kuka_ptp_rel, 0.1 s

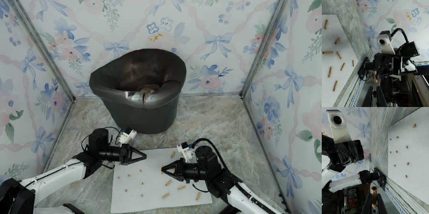R joints 35 48 25 -2 -40 67, 165 -59 181, 19 92 -34, 1 -35 -94, 6. L joints -26 75 35 16 62 -55, 213 29 201, -3 -98 -18, -22 -17 96, 6. Camera -115 -73 876, 66 3 -75, 0 -100 -4

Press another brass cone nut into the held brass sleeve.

R: PTP_REL {A1 0.76, A2 2.65, A3 -0.19, A4 5.43, A5 -0.61, A6 0.87}
R: GRIP(0.0)
L: PTP_REL {A1 0.22, A2 -0.03, A3 0.48, A4 -0.28, A5 0.03, A6 0.21}
L: GRIP(1.4)
